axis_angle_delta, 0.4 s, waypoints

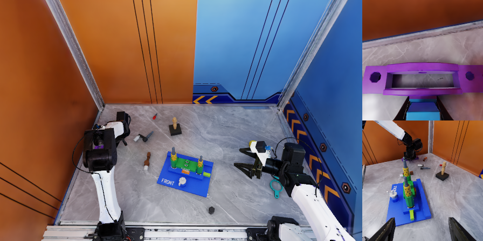R 248 -181 204, 46 86 -24, 88 -47 -1, 68. L 447 462 21, 14 68 -72, 98 -20 -1, 30. Camera -135 49 872, 66 1 -75, 1 -100 -1

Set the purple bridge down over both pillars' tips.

right position: 0.0 0.0 0.0; rotation: -0.07 -0.53 0.85 0.1; gripper: 6.7
left position: 0.2 -2.8 5.3; rotation: -0.16 0.35 -0.92 5.4; gripper: 0.0
